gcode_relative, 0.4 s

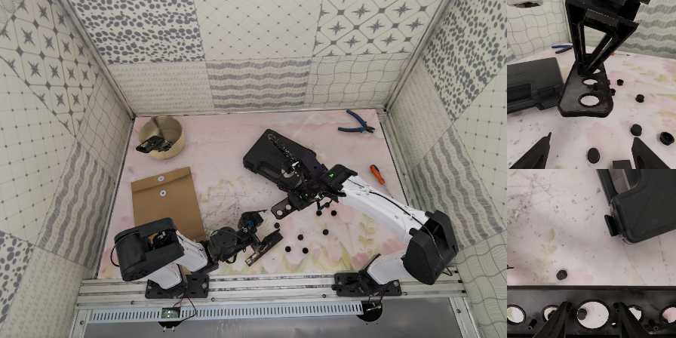R 244 -87 136, 23 27 -94, 57 -82 -10, 46. L 174 7 106, 56 -80 -19, -82 -57 -5, 75. Camera -139 38 977, 51 2 -86, -1 -100 -2

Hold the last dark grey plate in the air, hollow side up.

T1 G91 G1 X0.0 Y0.0 Z0.0 A0.0 B0.0 C0.0 S41.7
T2 G91 G1 X-0.9 Y-0.6 Z5.7 A-0.8 B-0.3 C-0.2 S75.3
